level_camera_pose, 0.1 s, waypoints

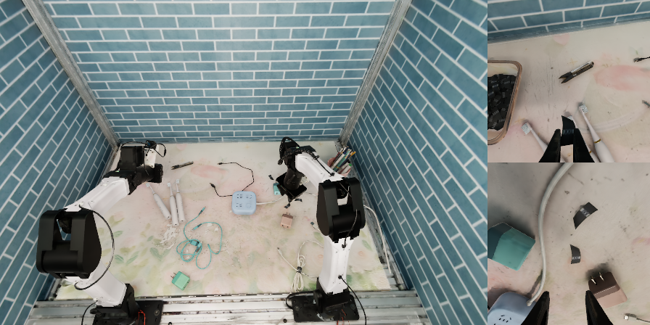R 170 812 511, -5 100 -1, 61 2 -79, 35. L -332 738 587, 11 69 72, 99 0 -16, 13. Camera 881, 0 76 65, 100 0 0
R543703378495600499561502421035 L417685397511569572599500484013

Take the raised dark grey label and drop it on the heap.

R547709378500600498563499422036 L405688403502572569600500497000
